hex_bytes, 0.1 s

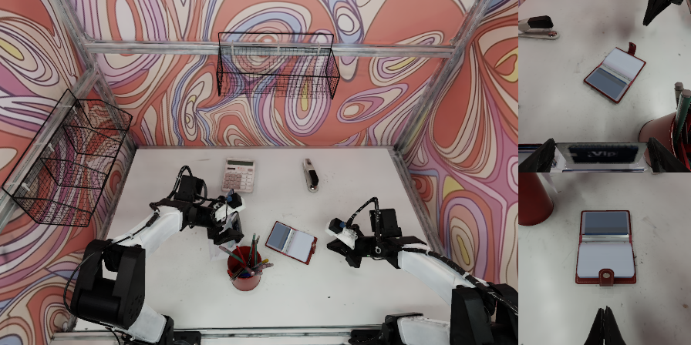R 230 809 369, -67 68 30, 42 1 91, 0. L -57 758 421, 78 60 17, 21 0 -98, 84. Camera 891, 1 77 63, 100 -1 0

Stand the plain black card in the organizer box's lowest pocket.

800800800800800800FFF80580380580080080027E
